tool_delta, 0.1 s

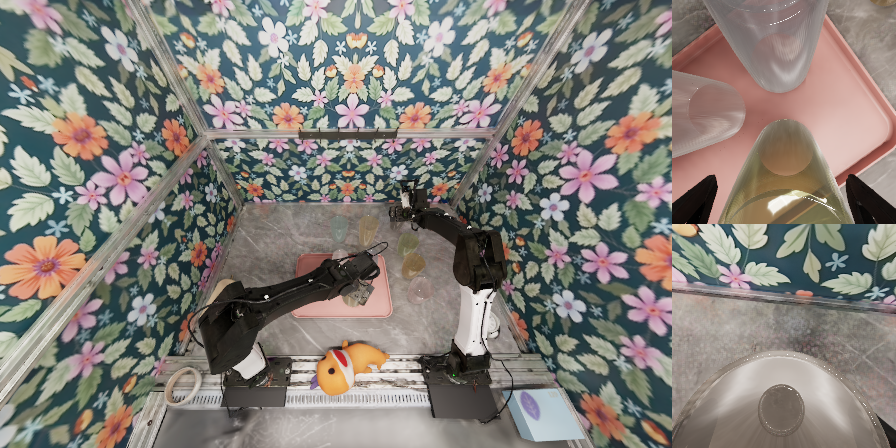R 296 700 638, -9 70 71, 99 0 12, 92. L 61 693 287, 22 91 34, 80 2 -59, 92. Camera 803, 0 78 63, 100 0 0

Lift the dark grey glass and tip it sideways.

R503499501501501499473 L524505457490503495501
